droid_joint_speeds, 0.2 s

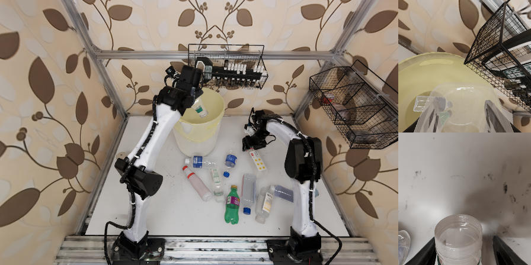R joints 8 135 112 -63 -9 -5, 462 -211 25, 4 17 -98, 22 -96 -16, 64. L joints -28 123 147 -58 -25 -52, 523 112 365, 86 3 -51, 33 -80 50, 55. Camera -57 63 802, 63 1 -77, 1 -100 0

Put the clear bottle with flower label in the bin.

[0.01, 0.00, -0.06, 0.09, 0.01, 0.02, 0.74, 0.06, 0.38, 0.00, -0.23, 0.03, 0.01, 0.70]
